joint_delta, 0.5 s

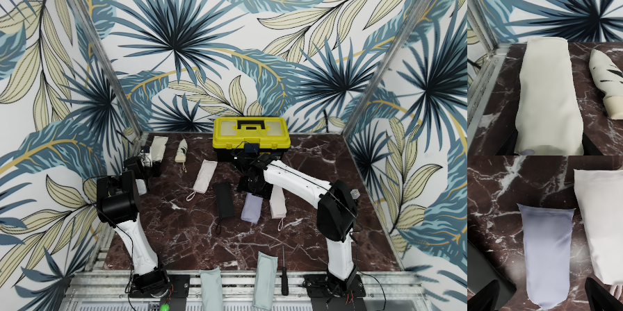R joints 44 116 99 -66 9 59, 317 -34 96, 18 -3 -98, -27 -96 -2, 87. L joints 20 119 57 35 18 9, 511 430 44, 89 -2 -45, -2 -100 1, 52. Camera -110 61 881, 62 -1 -78, 0 -100 1

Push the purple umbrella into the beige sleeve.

R498508492507517494501 L500562523533477491459
